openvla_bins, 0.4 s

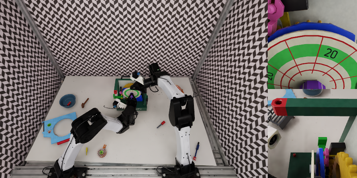R -12 -7 881, -89 27 38, 2 -79 62, 2. L -15 48 912, 3 -77 64, 10 -64 -76, 25. Camera 870, 0 -64 -77

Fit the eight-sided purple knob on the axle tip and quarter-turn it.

128 128 128 128 128 128 0 128 128 128 128 128 128 0
